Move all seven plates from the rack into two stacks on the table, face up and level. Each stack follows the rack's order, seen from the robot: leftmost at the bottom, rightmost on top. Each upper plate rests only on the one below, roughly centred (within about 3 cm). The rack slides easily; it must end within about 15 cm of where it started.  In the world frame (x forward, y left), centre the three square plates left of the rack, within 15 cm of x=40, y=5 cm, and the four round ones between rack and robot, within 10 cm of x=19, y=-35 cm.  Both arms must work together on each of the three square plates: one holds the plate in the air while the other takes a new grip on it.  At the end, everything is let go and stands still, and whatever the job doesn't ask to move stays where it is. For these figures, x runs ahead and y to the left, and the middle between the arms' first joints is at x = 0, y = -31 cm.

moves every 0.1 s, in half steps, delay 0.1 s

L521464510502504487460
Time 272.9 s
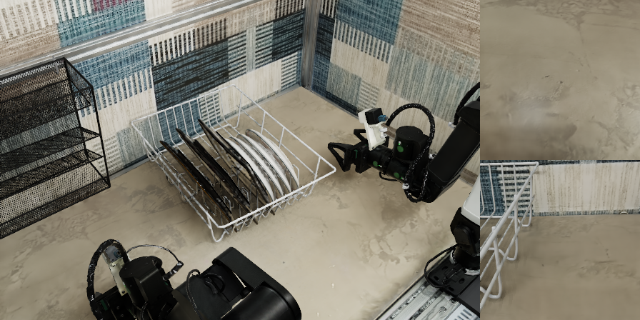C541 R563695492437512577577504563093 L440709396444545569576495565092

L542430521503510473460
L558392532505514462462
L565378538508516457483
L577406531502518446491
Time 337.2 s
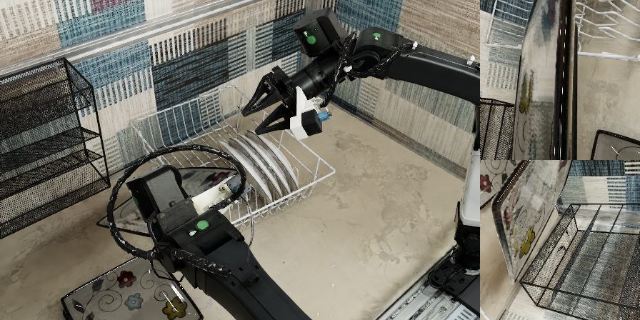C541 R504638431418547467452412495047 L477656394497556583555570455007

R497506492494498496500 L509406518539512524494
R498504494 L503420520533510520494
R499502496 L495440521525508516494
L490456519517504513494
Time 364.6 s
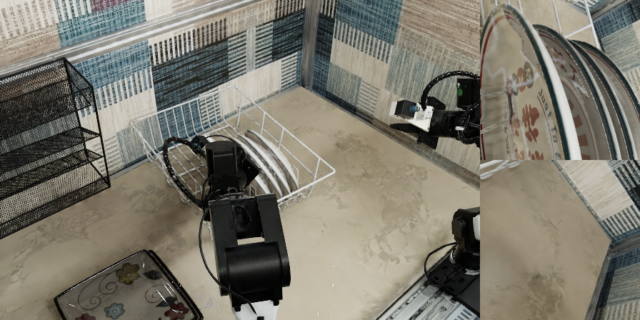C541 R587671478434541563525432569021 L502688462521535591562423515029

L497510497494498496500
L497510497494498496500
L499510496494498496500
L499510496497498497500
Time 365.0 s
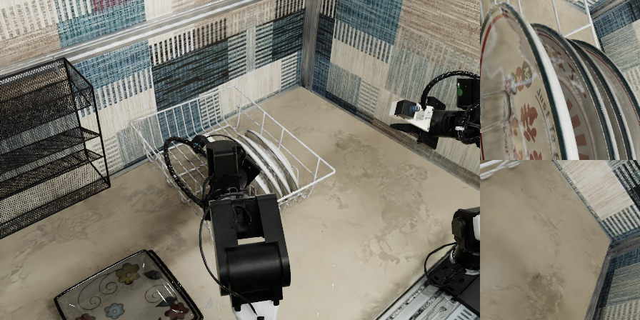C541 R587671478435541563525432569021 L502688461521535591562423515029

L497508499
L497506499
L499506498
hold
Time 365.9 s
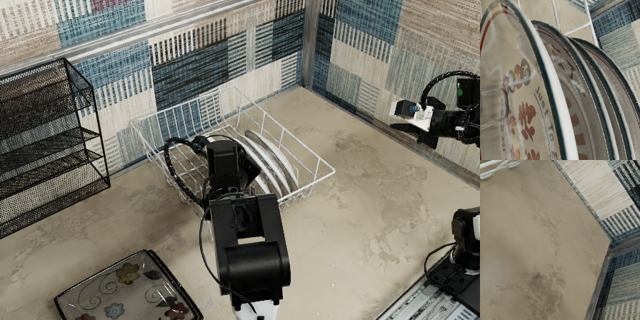C541 R587671478435541563525432569021 L503688462521535591561422515009

L502470506507498502500
L495436504518498498500
L486404503526500497500
L473366491532500488496
L463328481537500480496
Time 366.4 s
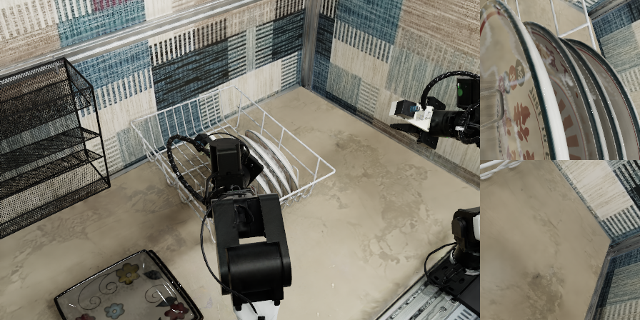C541 R587671478435541563525432569021 L503687462521535591561422516005

L468330482536500483496
L478338487538500488496
L478328476533504497496
L491352480527506499496
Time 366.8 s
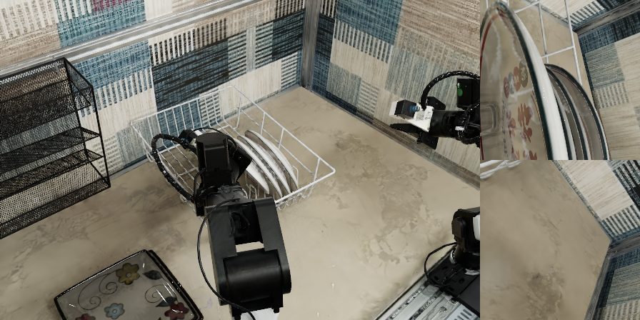C541 R587671478435541563525432569021 L497679460520531593553417516005

L478324463525508499496
L478334470527504503496
L479352478527502505496
L467340461522500507496
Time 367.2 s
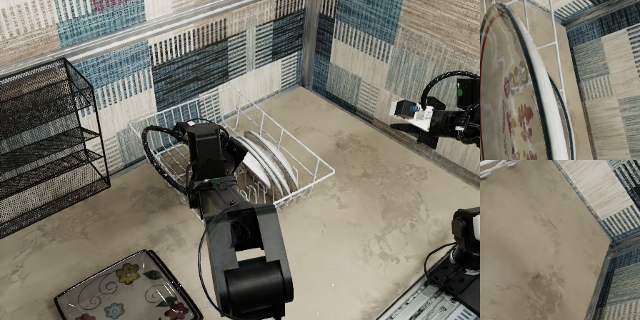C541 R587671478435541563525432569021 L495669456524530592550415515005

L474360469520500508496
L469332450515502512496
L487340460521506511496
L501356468526510512496
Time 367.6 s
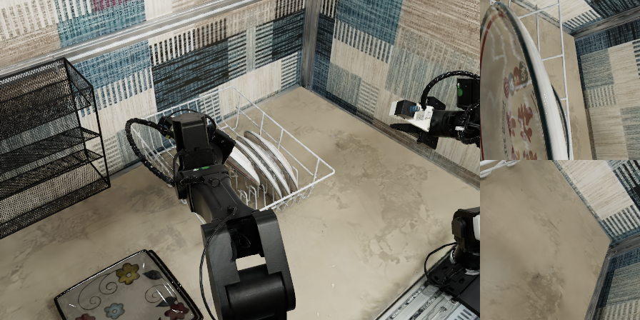C541 R587671478435541563525432569021 L489664453520536591549416522005

L504358454527516520496
L505358437524522530496
L503362444525520527496
L508364459530516523496
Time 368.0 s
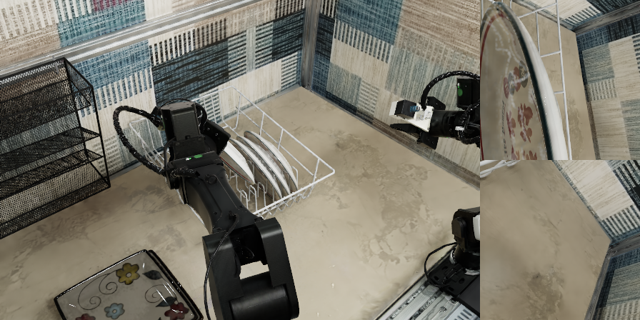C541 R587671478435541563525432569021 L486656446521539589554419523005

L527376463537524531496
L537392457538532539496
L544400450543538548496
L548404444546540551496
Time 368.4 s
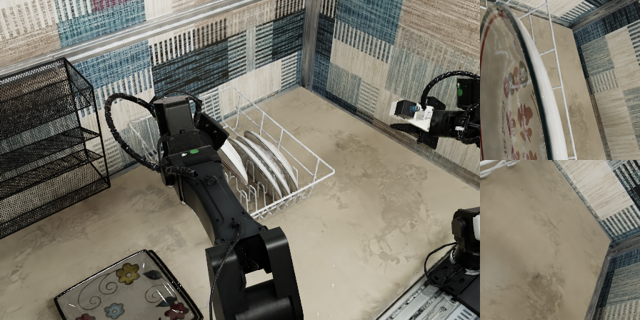C541 R587671478435541563525432569021 L487651443525537589564425514005

L548410444548540555496
L548414451548540557496
L546414451550542556496
L546416451550542556496
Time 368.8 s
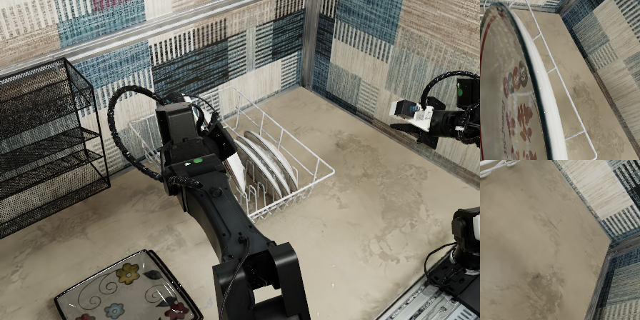C541 R587671478435541563525432569021 L492650437531536588577436499005

L547418449550542556496
L548420446551542558496
L550424445550542556496
L550430445548542557496
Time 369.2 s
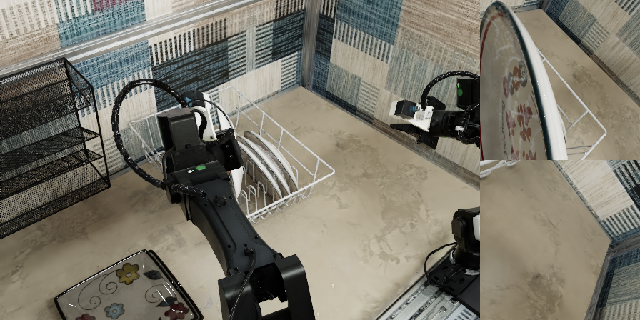C541 R587671478435541563525432569021 L497649431539533586588458477005

L550436445548542555496
L552440445548542555496
L555446446548542555496
L557448445546544556496
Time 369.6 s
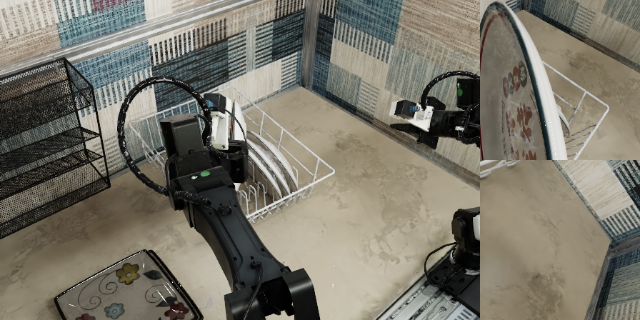C541 R587671478435541563525432569021 L501649426545533583589480460005

L559454446546544556496
L561458446548546555496
L566464446547546553496
L566468446547546553496
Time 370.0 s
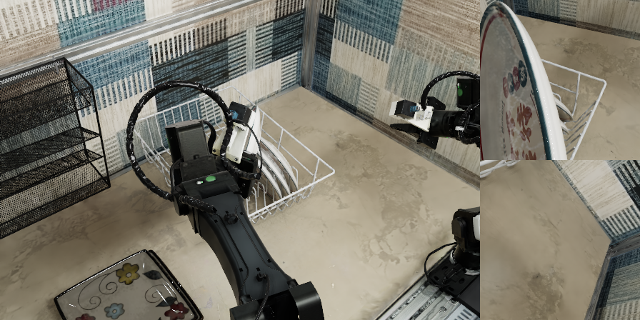C541 R587671478435541563525432569021 L506651420550536579584505445005

L564472449546546551496
L565476451546546551496
L565482451546544551496
L566488453546544551496
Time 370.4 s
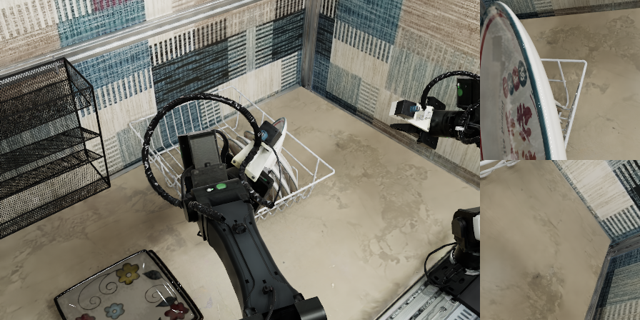C541 R587671478435541563525432569021 L514655415555540573569527433005

L563494456546542551496
L558500462546540551496
L555506465546538549496
L556510467546538549496
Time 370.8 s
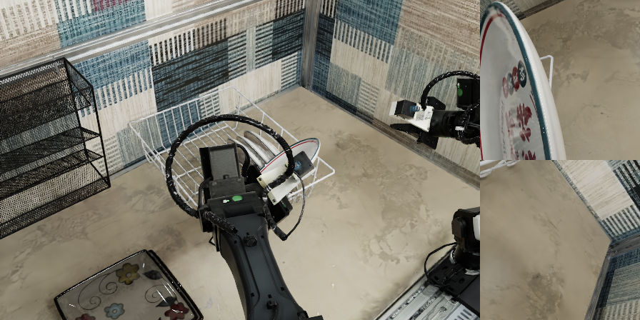C541 R587671478435541563525432569021 L523662409559546566548547425005

L555510469548538549496
L554508474549536548496
L550504480551536545496
L544496486549532542496
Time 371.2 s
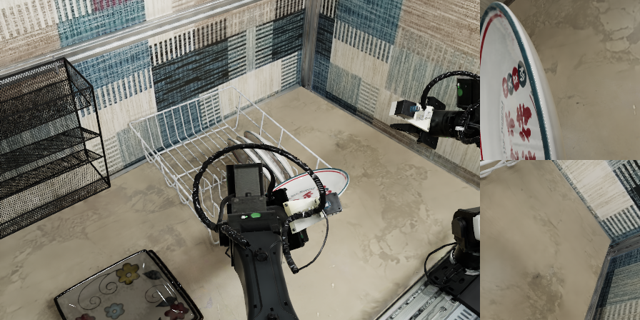C541 R587671478435541563525432569021 L531674402560555559522559423005

L535482496548526533496
L528476500546522526496
L523470504544520520496
L520466508542518515496
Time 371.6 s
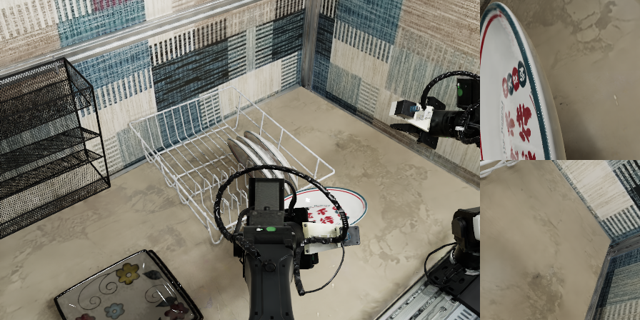C541 R587671478435541563525432569021 L536680399557560556504567426005

L521462510538516512496
L519458510537514508496
L521454510536514506496
L519456510536512504496
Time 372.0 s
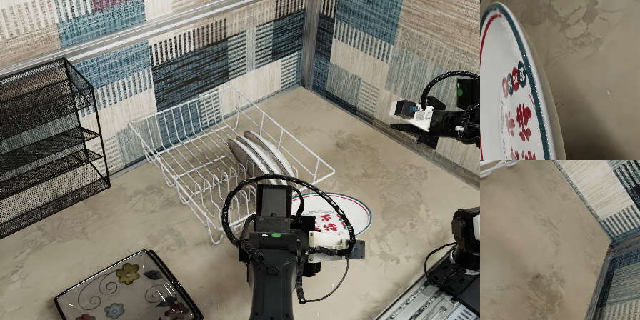C541 R587671478435541563525432569022 L537684399556561556496569428005

L521456510536512504496
L519454510533512503496
L515448512532510501496
L514442514532510499496
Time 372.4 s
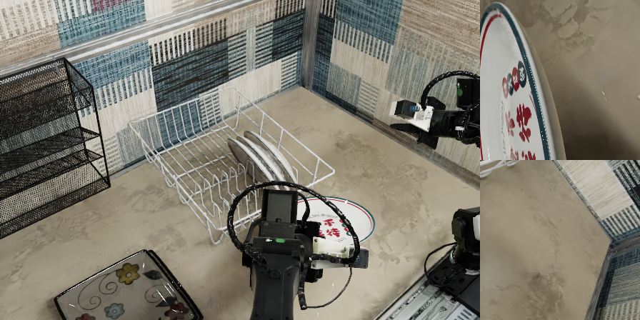C541 R587671478435541563525432569022 L538686398555563556492570429005

L512442515531508497496
L513442512530508495496
L513442512530508495496
L513446512526508495496
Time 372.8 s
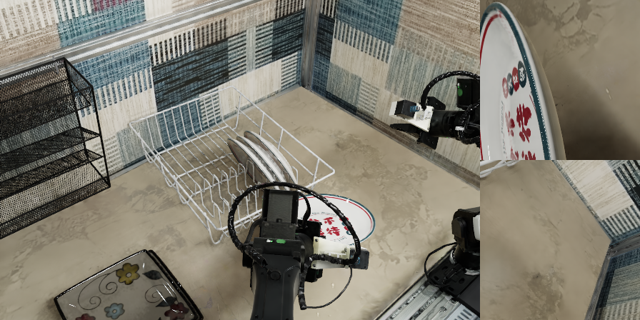C541 R587671478435541563525432569022 L538683398555560558491574433005

L512460510519508495496
L509476507511506496496
L508486504505504496496
L505490502
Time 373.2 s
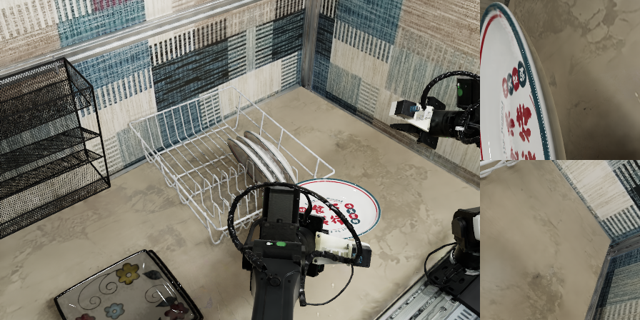C541 R587671478435541563525432569022 L539679400557555562490579439005

L503494501
L501496502
L501496502
L499496503
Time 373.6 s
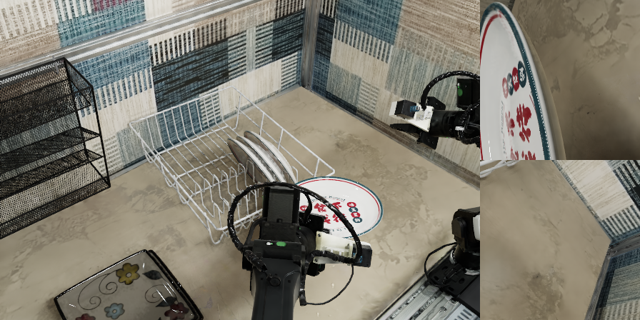C541 R587671478435541563525432569022 L540679399558554561490579440005

L499496503
L499496503
hold
hold
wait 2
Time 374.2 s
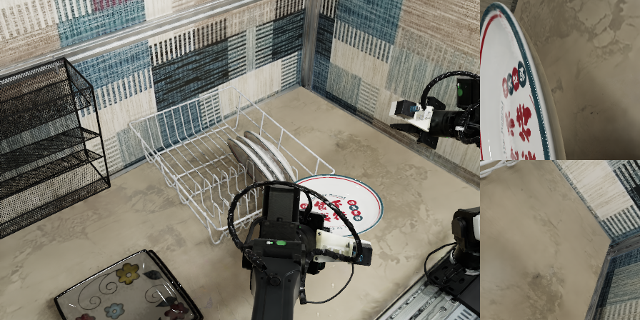C541 R587671478435541563525432569022 L540678400558553562490580440005

L500504500
L499504498
L509532495503504508496
L518562491507508514496
L525588487509512520496
L513584489507506519496
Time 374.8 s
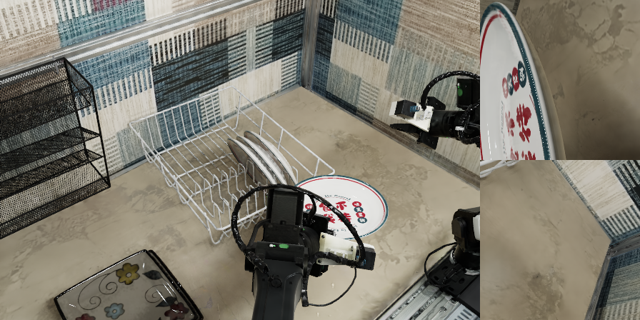C541 R587671478435541563525432569022 L544683398560553560485581443005

L502584499508502516496
L497580510511498513496
L500590511513498512496
L498574507510498509496
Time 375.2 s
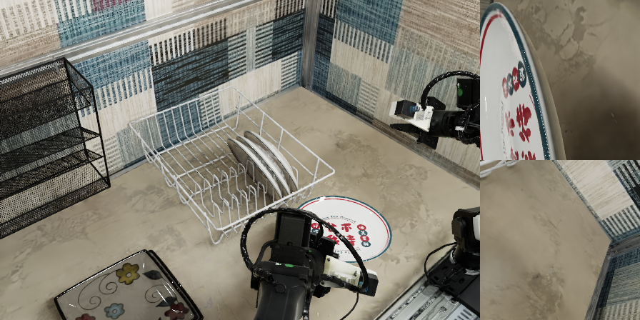C541 R587671478435541563525432569022 L545694397559556558479580444005

L496572508511498507496
L496564512515496505496
L496568512512496504496
L496564506510496505496
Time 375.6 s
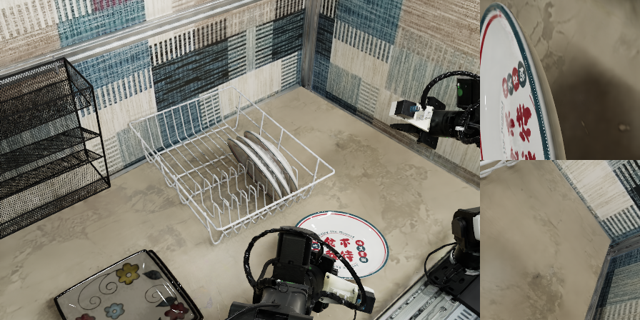C541 R587671478435541563525432569022 L546708397558557558477580444005

L496538506510496503496
L496526506511496502496
L493524505511496502496
L494534500508496504496
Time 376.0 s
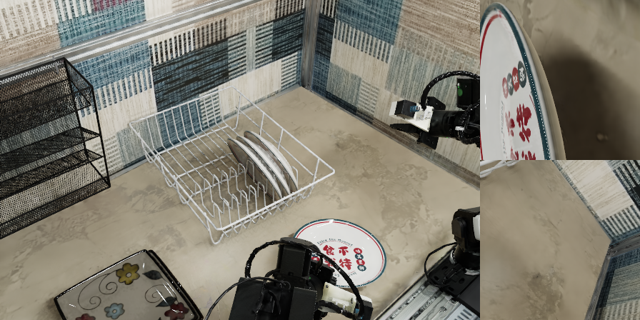C541 R587671478435541563525432569022 L546712398558556559478581446005

L491540493504496505496
L491536493502496506496
L491530493504496505496
L492528495504496505496
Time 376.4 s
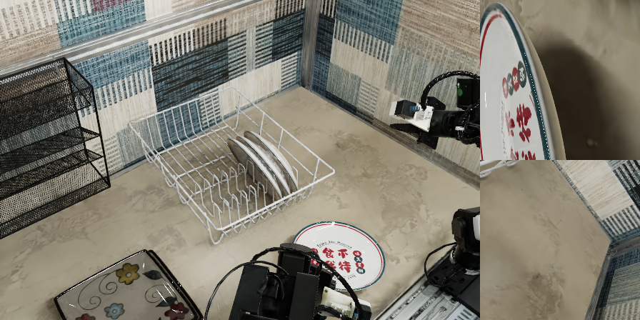C541 R587671478435541563525432569022 L546716399558555560478582447005

L490532491
L490528491
L490524489
L490518489
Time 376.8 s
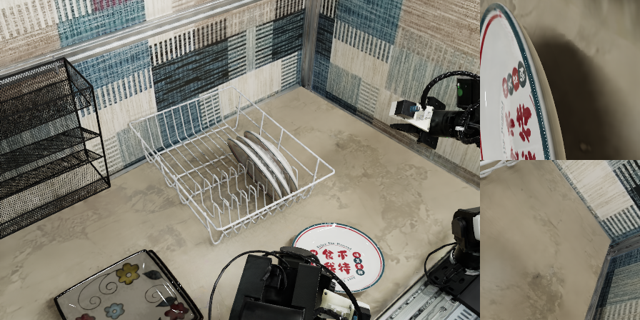C541 R587671478435541563525432569022 L547718399558554561478582448005

L490516489
L489520487
L488522485498496505496
L491520486498498505496
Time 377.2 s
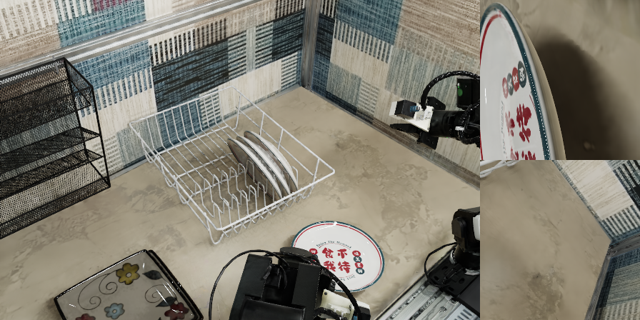C541 R587671478435541563525432569022 L546718399558554562478583448005

L493512494
hold
hold
hold
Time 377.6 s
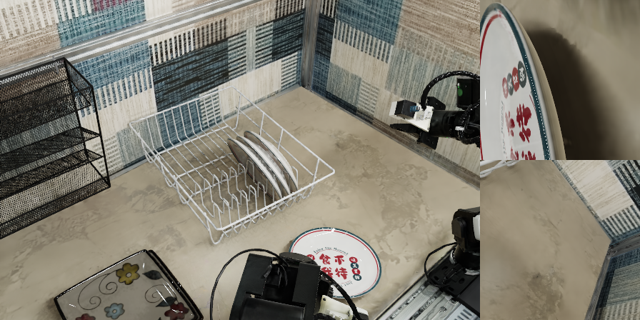C541 R587671478435541563525432569022 L545720398556555561477582448005

hold
hold
hold
L499500498497500499524
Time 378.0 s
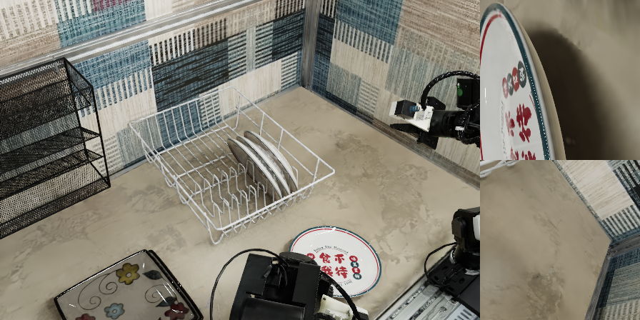C541 R587671478435541563525432569022 L545720398556555562477582448005

L499500498497500499524
L501504496496500499518
L501508491494500500500
L501510491494500500500
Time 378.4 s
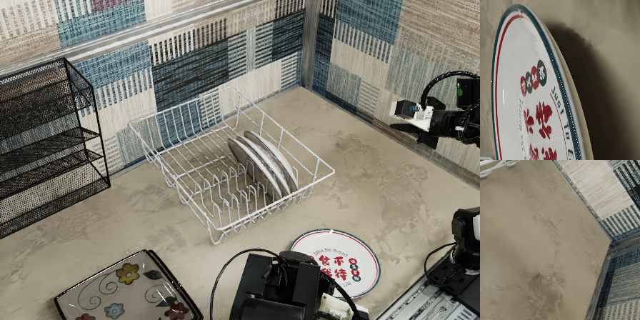C541 R587671478435541563525432569022 L545719399556553563477584450028

L499510492494500500500
L498512488484500504500
L496514482477500506500
L490506472473500508500
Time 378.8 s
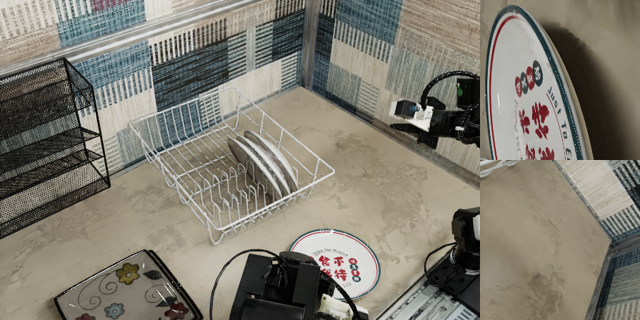C541 R587671478435541563525432569022 L545720398556556561476581447028

L486500462472500510500
L477498436472500510500
L472500417474500510500
L473508425477500508500
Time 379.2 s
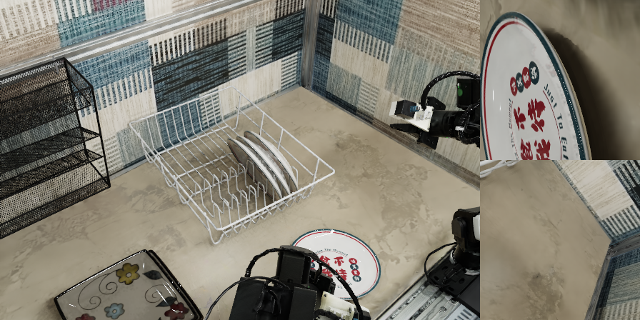C541 R587671478435541563525432569022 L544714393555561557474578443028

L471510449473490495500
L470514470462482484500
L472500487460474472500
L479474501465472462500
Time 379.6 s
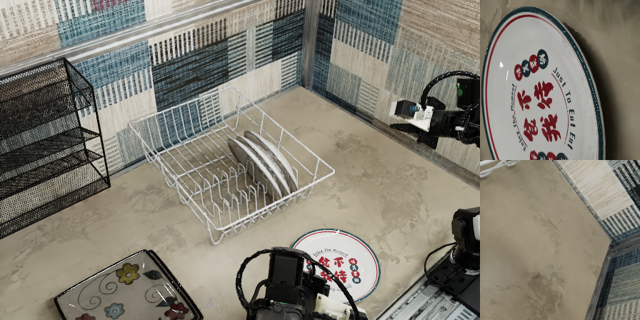C541 R587671478435541563525432569022 L540711390554562557480576438028

L484458510468470459500
L485458512469470456500
L484460510466470455500
L484460510466470455500
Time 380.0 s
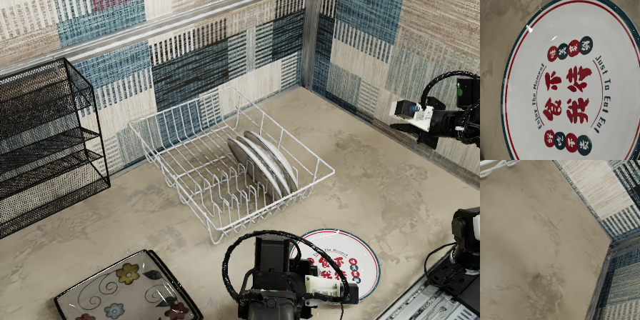C541 R587671478435541563525432569022 L536704394557556560504571430028

L485460512466470453500
L487458516468470452500
L485462518468470452500
L484464521468468454500
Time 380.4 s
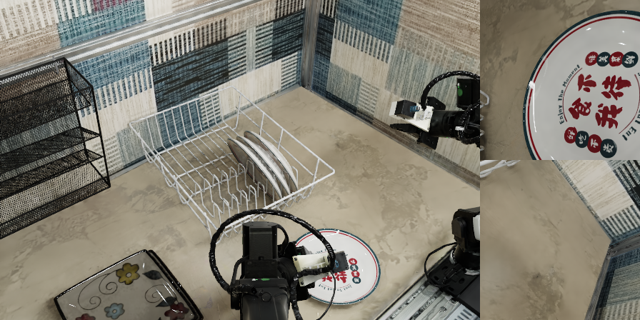C541 R587671478435541563525432569022 L533694399559549564532559426028

L483468523468468454500
L480470527470468453500
L477474532470466452500
L477474536472466453500
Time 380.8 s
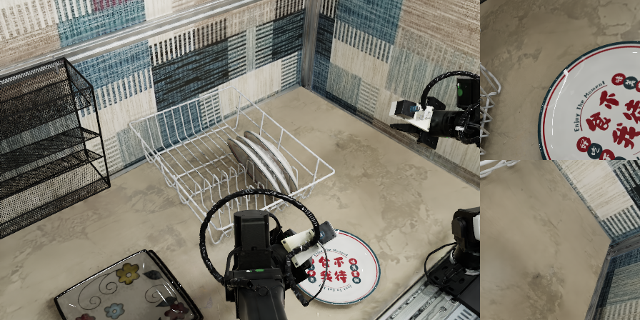C541 R587671478435541563525432569022 L531689402558545568551544427028

L478474540474466452500
L476472545477466453500
L475474548477466453500
L473474548477466455500
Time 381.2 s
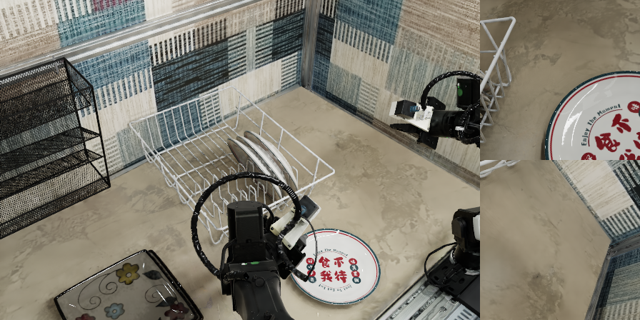C541 R587671478435541563525432569022 L527684409556539573572520434028

L471476549477464455500
L470480551477464455500
L465484555477462455500
L463488556478460457500
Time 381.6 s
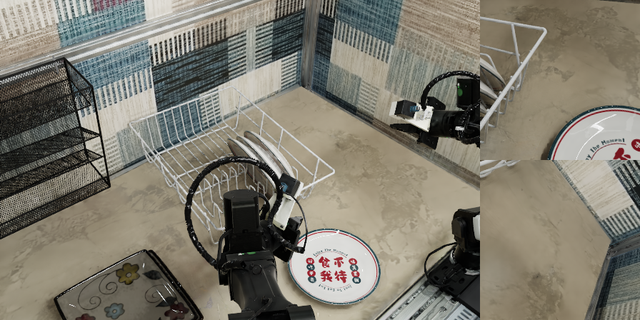C541 R587671478435541563525432569022 L525681415554535577582497443028

L461488557478460457500
L460488559479458459500
L458488560479458459500
L458492560479458459500
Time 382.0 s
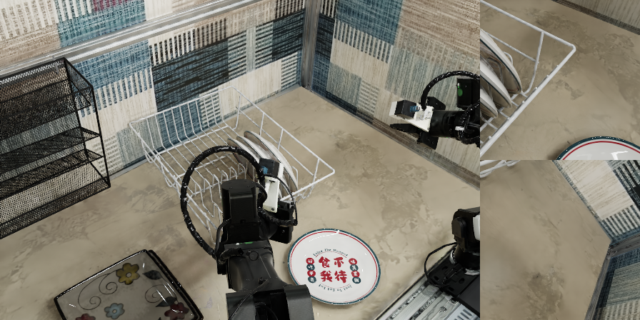C541 R587671478435541563525432569022 L521678423548533581588475459028

L458494560478458457500
L458496560478458457500
L458496560478458457500
L457496558480458458500
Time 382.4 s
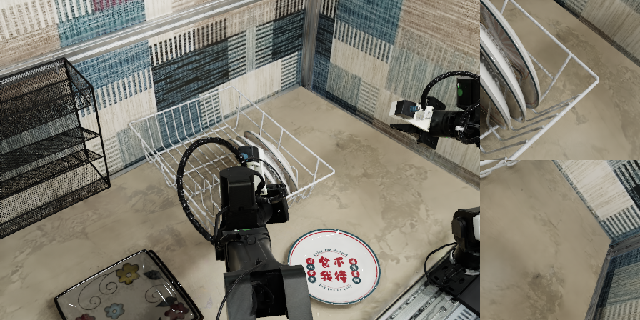C541 R587671478435541563525432569022 L517677431541532585586454477028

L459496557479458459500
L459498557479458459500
L459502557478458457500
L459512556476458458500
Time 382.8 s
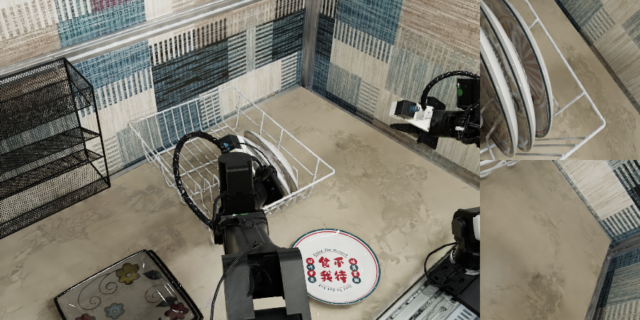C541 R587671478435541563525432569022 L513673438533531589578438493028

L468522540478468470500
L474532535479476478500
L481538530484482485500
L482540532485484488500
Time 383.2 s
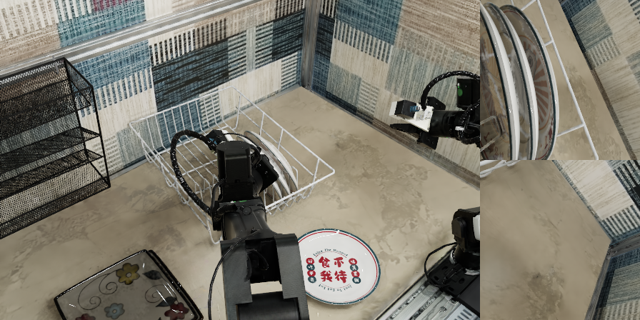C541 R587671478435541563525432569022 L510673444528532591568427505028

L485540529486486492500
L486530526490488495500
L488522526492490496500
L487522524493490498500
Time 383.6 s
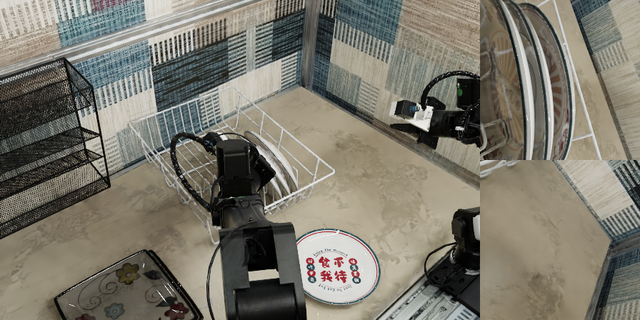C541 R587671478435541563525432569022 L509676448526535590564424511028

L487526524493490498500
L489528523493490498500
L490524519495492498500
L492518514496492499500
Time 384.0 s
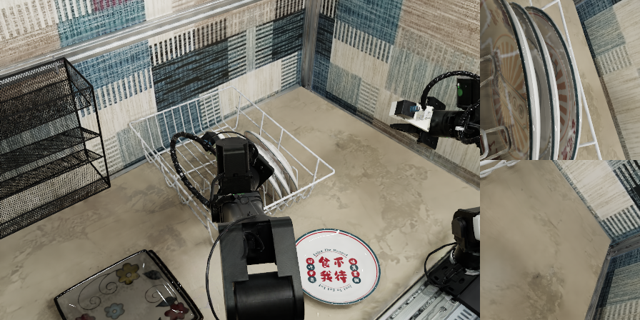C541 R587671478435541563525432569022 L508678450525536590562423514028

L491512512498494501500
L493510511498494501500
L493510511498494501500
L491512512499494503500
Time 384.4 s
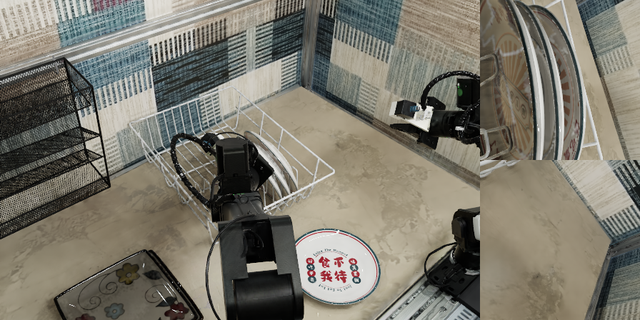C541 R587671478435541563525432569022 L508679450525536590561422514028

L493510509499494503500
L496508506
L497502503
hold
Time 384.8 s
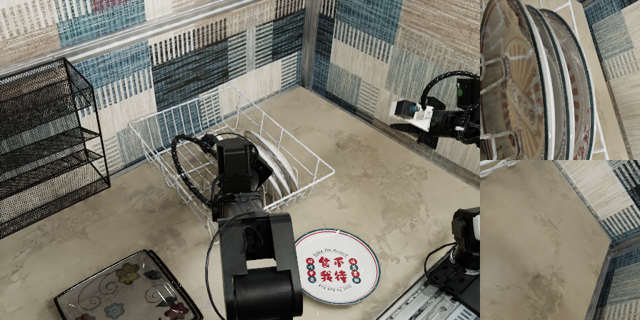C541 R587671478435541563525432569022 L507680452522537590562423516028

hold
hold
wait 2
L504512518496498501500
L509522537497496503500
